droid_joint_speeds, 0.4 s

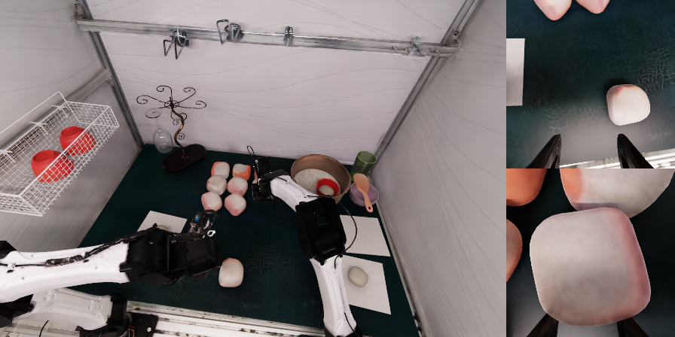R joints 28 134 107 -37 6 13, 502 -67 29, 44 10 -89, 23 -97 0, 50. L joints -70 72 63 -65 -28 -59, 160 95 173, 53 -8 -84, -13 -99 1, 51. Camera -91 -58 804, 69 4 -72, 10 -99 4

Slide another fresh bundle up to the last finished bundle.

[0.00, 0.01, 0.01, 0.00, 0.00, 0.00, 0.47, -0.15, 0.22, -0.11, 0.27, 0.12, 0.00, 0.47]
